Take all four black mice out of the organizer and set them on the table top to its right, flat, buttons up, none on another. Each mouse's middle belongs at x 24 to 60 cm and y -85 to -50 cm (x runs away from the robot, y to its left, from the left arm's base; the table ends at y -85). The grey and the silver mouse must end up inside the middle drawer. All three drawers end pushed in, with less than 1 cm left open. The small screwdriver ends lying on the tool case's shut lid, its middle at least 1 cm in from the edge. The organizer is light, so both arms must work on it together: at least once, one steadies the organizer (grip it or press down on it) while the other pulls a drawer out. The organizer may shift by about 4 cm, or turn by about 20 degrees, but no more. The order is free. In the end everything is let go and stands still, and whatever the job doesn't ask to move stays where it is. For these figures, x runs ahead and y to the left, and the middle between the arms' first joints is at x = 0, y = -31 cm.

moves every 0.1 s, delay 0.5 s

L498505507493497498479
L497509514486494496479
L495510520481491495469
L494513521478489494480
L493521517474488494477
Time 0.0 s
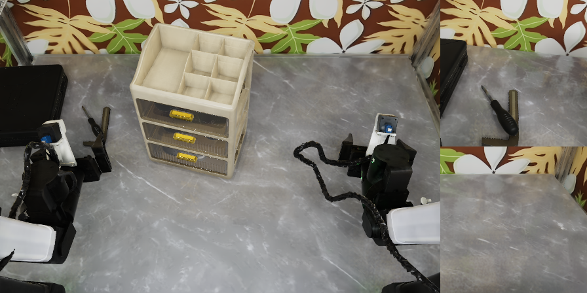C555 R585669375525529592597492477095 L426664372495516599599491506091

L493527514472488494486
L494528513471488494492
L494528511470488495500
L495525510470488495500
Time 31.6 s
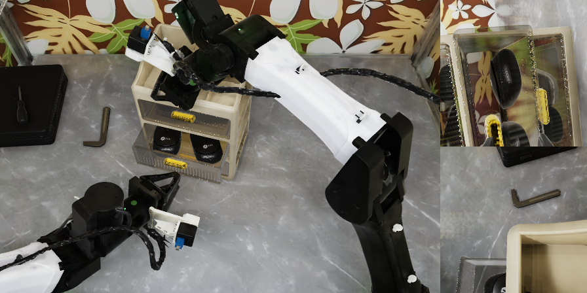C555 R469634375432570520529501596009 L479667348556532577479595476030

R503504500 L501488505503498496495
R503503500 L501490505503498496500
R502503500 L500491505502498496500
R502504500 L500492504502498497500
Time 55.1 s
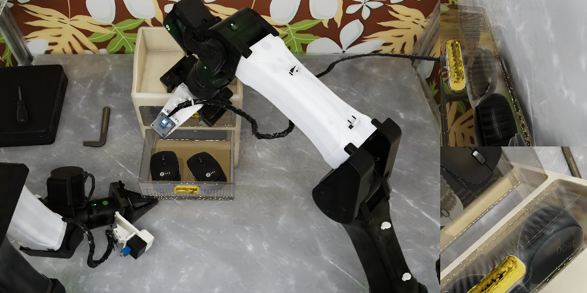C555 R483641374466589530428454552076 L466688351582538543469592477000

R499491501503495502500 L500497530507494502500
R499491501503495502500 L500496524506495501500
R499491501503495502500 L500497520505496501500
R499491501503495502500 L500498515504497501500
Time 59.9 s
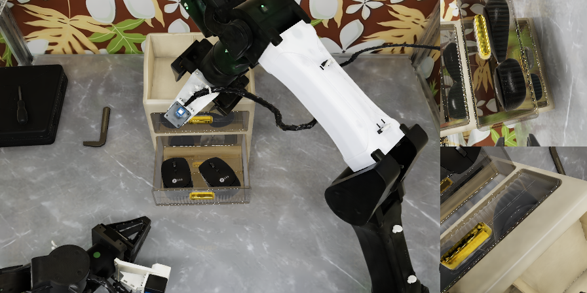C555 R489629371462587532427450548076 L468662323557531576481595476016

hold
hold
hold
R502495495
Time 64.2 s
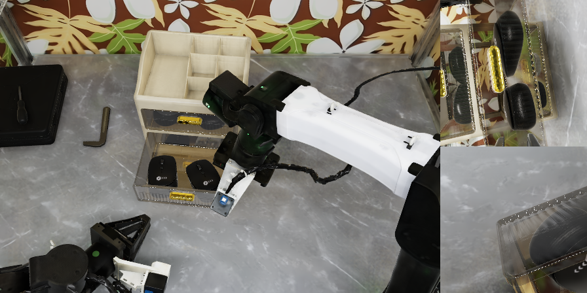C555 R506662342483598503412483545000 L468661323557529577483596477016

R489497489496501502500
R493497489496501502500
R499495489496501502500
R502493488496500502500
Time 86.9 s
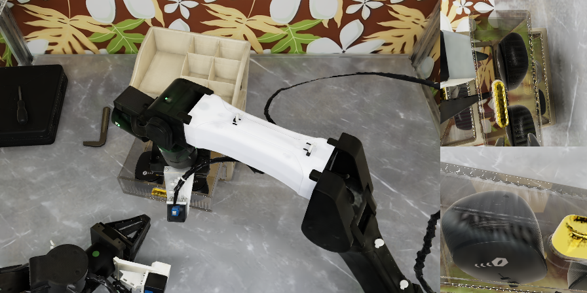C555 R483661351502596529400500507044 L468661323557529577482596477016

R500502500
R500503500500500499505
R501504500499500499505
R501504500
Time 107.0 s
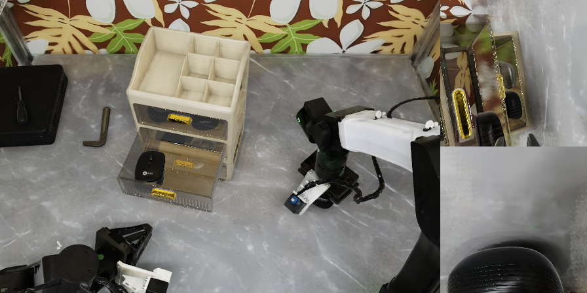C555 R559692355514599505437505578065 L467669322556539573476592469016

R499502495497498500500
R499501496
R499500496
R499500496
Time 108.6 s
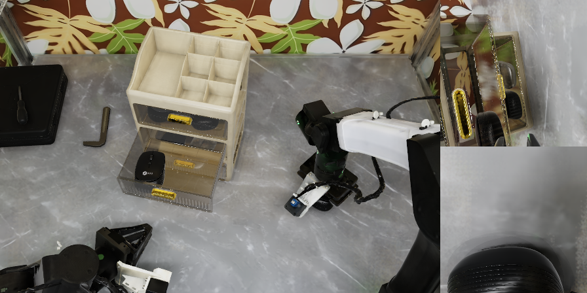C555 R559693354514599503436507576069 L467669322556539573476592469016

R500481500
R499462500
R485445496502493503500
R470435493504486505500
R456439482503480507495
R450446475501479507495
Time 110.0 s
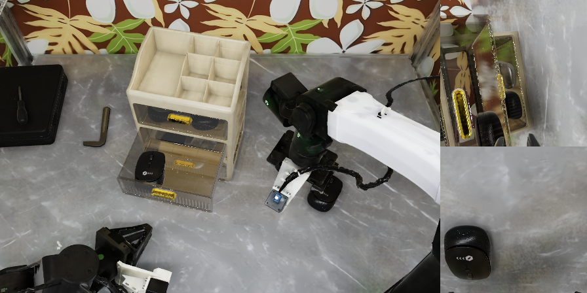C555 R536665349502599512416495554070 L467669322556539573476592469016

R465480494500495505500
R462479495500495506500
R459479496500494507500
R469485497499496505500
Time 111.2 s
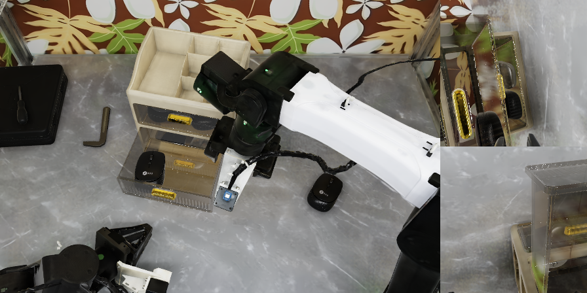C555 R503648345485598516407480530070 L467669322556539573476592469016

R464497503500497506500
R463497504500497507500
R455495506501497508500
R464498504500497507500
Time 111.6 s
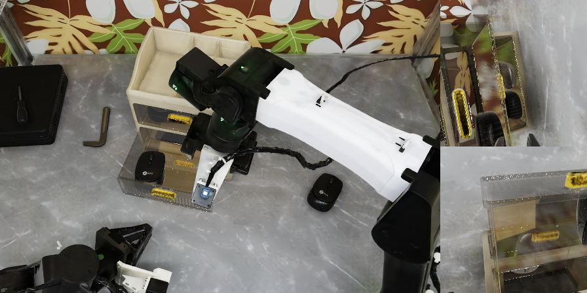C555 R492647346479597516406476525070 L467669322556539573476592469016

R470502503500498506500
R474503503500498505500
R474502504500498506500
R475503503500498505500
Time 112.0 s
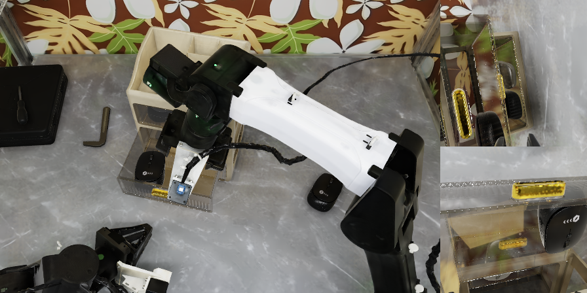C555 R481646348474595515407471521070 L467669322556539573476592469016

R479502502500498505500
R480500503500498505500
R482499502500498505500
R482500502501498505500
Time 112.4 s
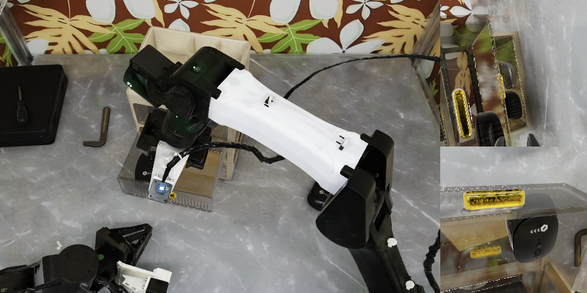C555 R474648348471594515407468519070 L467669322556539573476592469016

R484501501500498504500
R483501501501498504500
R485500502501498504500
R489500501500498503500
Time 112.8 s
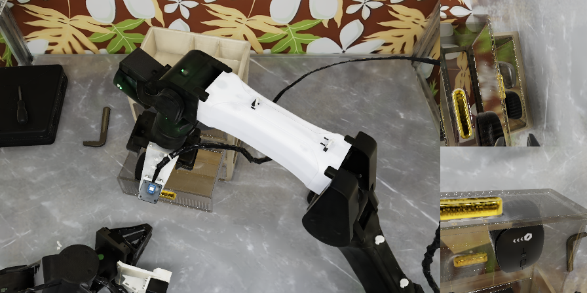C555 R469649349468594514407466517070 L467669322556539573476592469016

R490498502500499503500
R491497502501499503500
R493499501
R494500500
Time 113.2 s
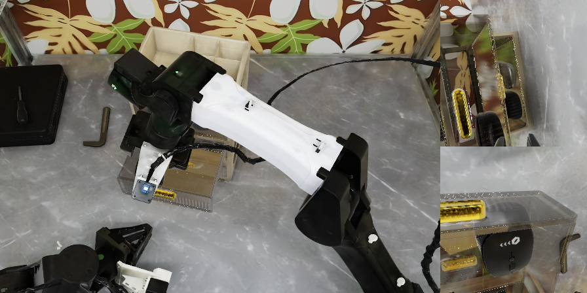C555 R467651349468594514408466516070 L467669322556539573476592469016

R495499500
R495499500
R496499501
R497499501
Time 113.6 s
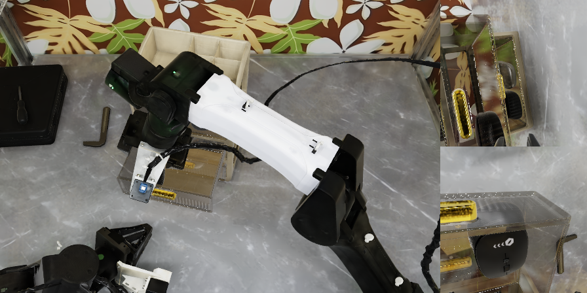C555 R466650350467593514408465516070 L467669322556539573476592469016

R498499501
hold
hold
hold
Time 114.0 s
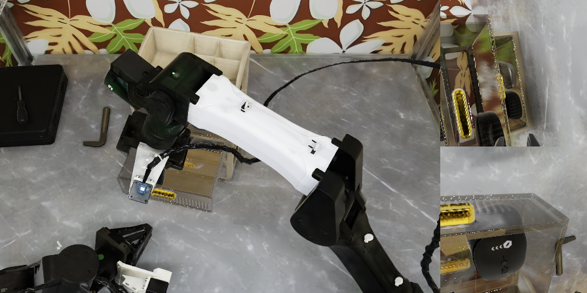C555 R465650349466593514408464515070 L467669322556539573476592469016

hold
R500514499498500497500
R500527498496500495500
R500535497495500493500
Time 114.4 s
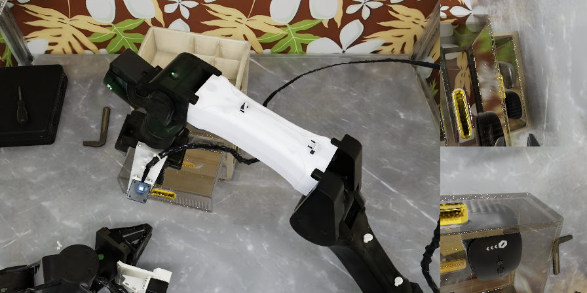C555 R465650350465593514408463515070 L467669322556539573476592469016

R501538497494500491500
R502533497494500492500
R503526497495501493500
R504517497497501495500
R504513497498501497500
R504512497498501498500
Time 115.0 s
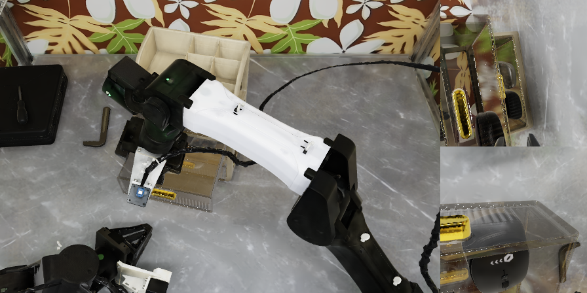C555 R464658349469595511407468516070 L467669322556539573476592469016

R504514497498501498500
R503507498
R502502499
R502500499
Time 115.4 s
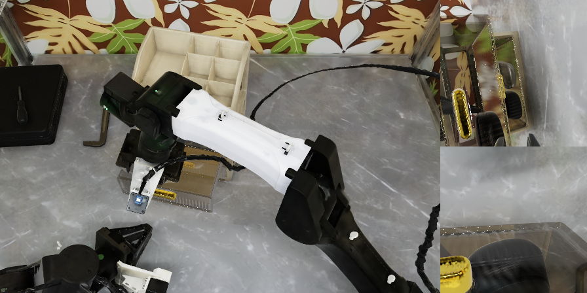C555 R464664349474596508405473516070 L467669322556539573476592469016

R503500499
R504501499501500498500
R505502499502499496500
R508502501503498494500
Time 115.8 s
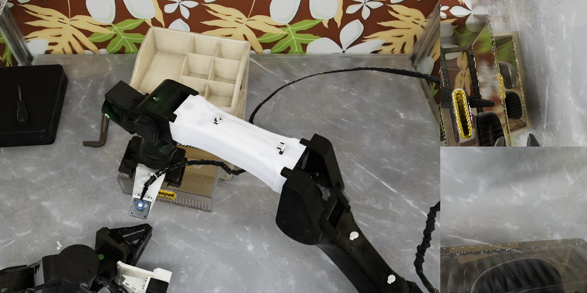C555 R464669349476597507405475517070 L467669322556539573476592469016

R510503502505497492500
R512504505506496490500
R516506507507496487500
R519506507507496487500
R521506505507497487500
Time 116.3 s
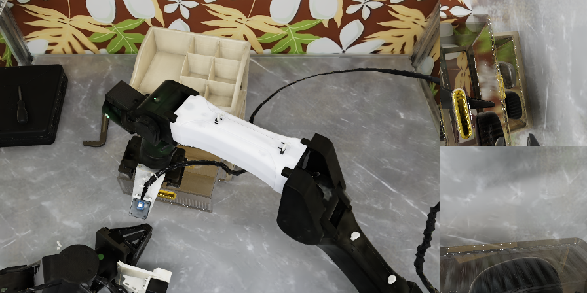C555 R464669349475597507405475516070 L467669322556539573476592469016

R520505503505498489500
R520504502503499491500
R521503500502499492500
R521503499501499493500
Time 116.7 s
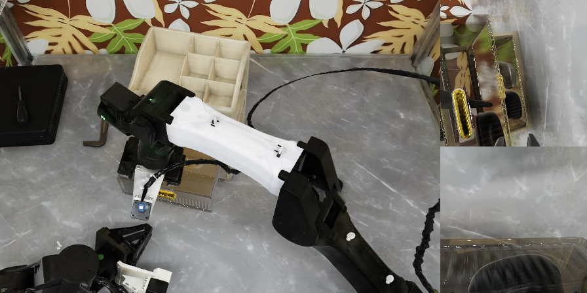C555 R465669350481597512402480509070 L467669322556539573476592469016

R519503499501500493500
R517503499500500493500
R517503499500500493500
R518503498500500493500
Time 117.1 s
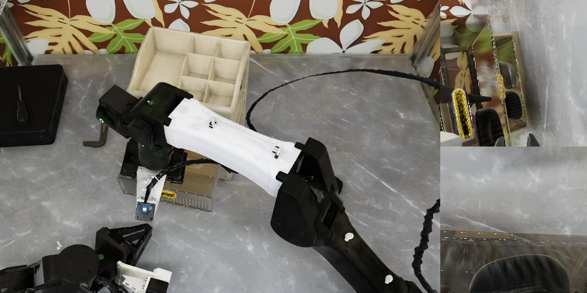C555 R466669351483597515402482507069 L467669322556539573476592469016

R517503499500500493500
R514503500499501494500
R511502500499501494504
R510502501499501495500
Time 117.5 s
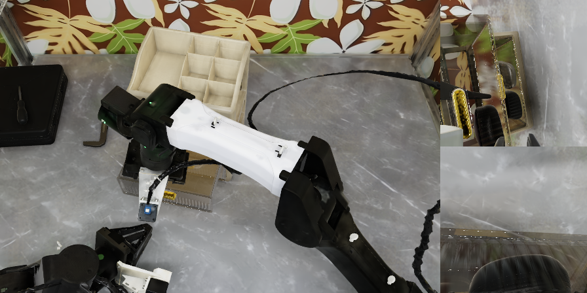C555 R467669351484597516402482507069 L467669322556539573476592469016

R508502501499501496500
R506503502500500497500
R506503502500500497500
R506503502500501497500
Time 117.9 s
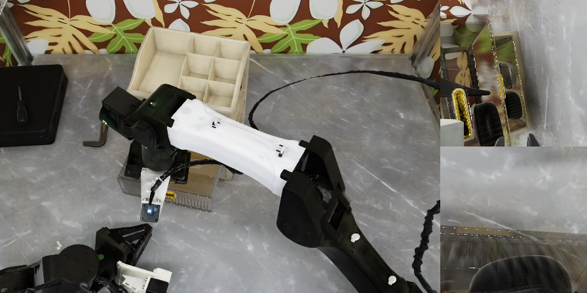C555 R468669351486598517401485506071 L467669322556539573476592469016

R506503502500501497500
R506503502500501497500
R505503502
R503502501
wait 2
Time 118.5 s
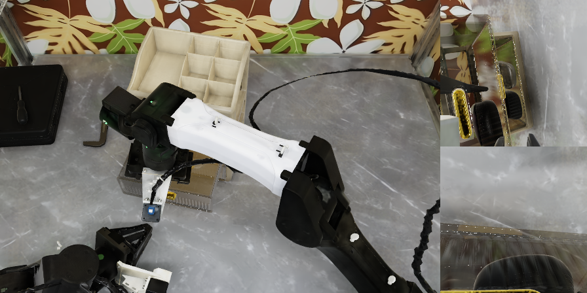C555 R470669351488598516401486506073 L467669322556539573476592469016

hold
hold
R498500503503501499500
R497500506506502499500
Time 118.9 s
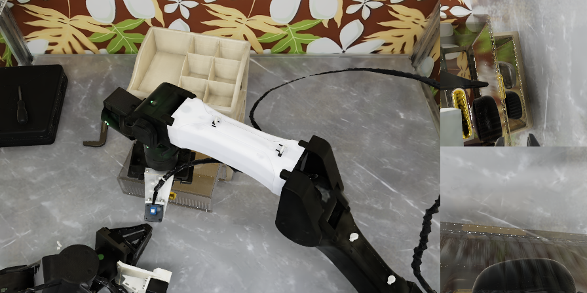C555 R471670351490598516401488507073 L467669322556539573476592469016

R496501507508503498500
R495500506509503499500
R494500504507503500495
R494500503505502501495
R495501502503502501500
R495501501
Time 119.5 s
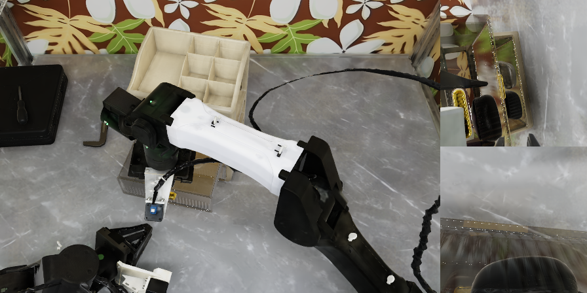C555 R471670352492598519401490507073 L467669322556539573476592469016

R495501500
R495500500
R496500499501500502495
R498500499500500501495
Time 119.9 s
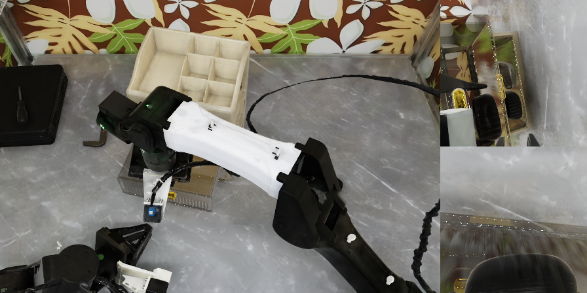C555 R471670353494597524401492508068 L467669322556539573476592469016

R500500499500500500490
R500500499499500500490
R500500498499500500490
R500500498499500500490
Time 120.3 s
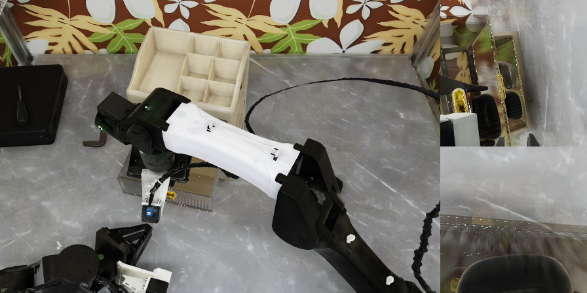C555 R470670353493596526401491509065 L467669322556539573476592469016

R500500498499500500495
R500500498499500500495
R500498498499500500495
R501495497499500500505
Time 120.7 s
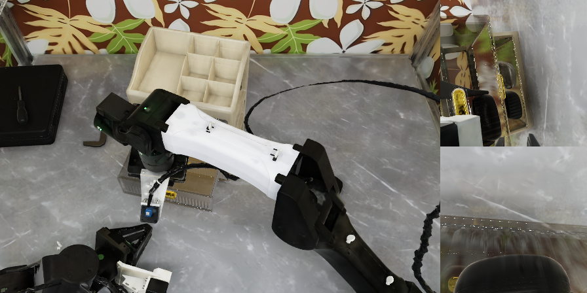C555 R470670354493596527401490509060 L467669322556539573476592469016

R501491497
R501486497
R501479499501499502500
R502474499502499504500
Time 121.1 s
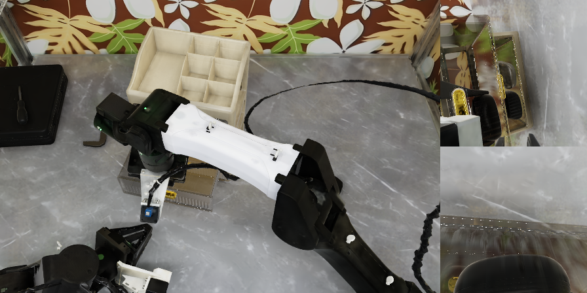C555 R470670354493596527401490509060 L467669322556539573476592469016

R503466497503499505500
R503455496504499508500
R502437493507499512500
R499422490509500517500
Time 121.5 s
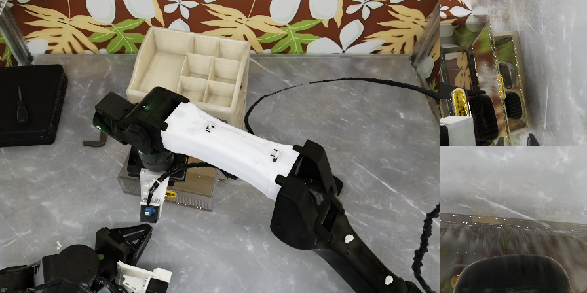C555 R470668353493596526401490509060 L467669322556539573476592469016

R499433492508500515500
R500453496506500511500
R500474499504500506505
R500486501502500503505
